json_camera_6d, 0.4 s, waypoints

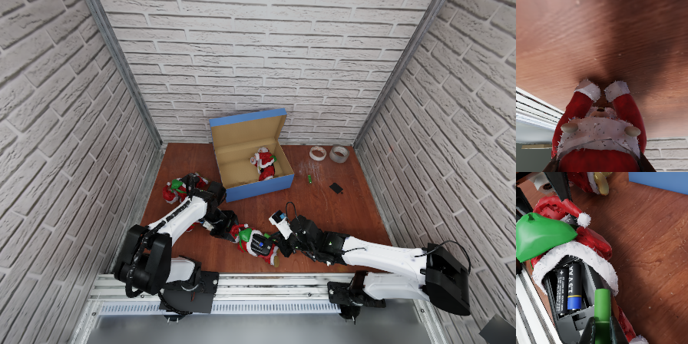R 56 250 784, -70 13 70, 60 -43 68, 13. L -90 242 813, 51 65 57, 31 -75 58, 48. Camera 886, 4 -61 -79
{"right": {"position": [0.056, 0.250, 0.784], "rotation": [-0.392, -0.892, -0.223, 0.598, -0.432, 0.676], "gripper": 0.013}, "left": {"position": [-0.090, 0.242, 0.813], "rotation": [-0.803, 0.125, 0.583, 0.307, -0.752, 0.584], "gripper": 0.048}}

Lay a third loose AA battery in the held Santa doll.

{"right": {"position": [0.034, 0.236, 0.760], "rotation": [-0.362, -0.706, -0.609, 0.399, -0.707, 0.584], "gripper": 0.009}, "left": {"position": [-0.090, 0.241, 0.813], "rotation": [-0.803, 0.124, 0.583, 0.308, -0.751, 0.584], "gripper": 0.043}}
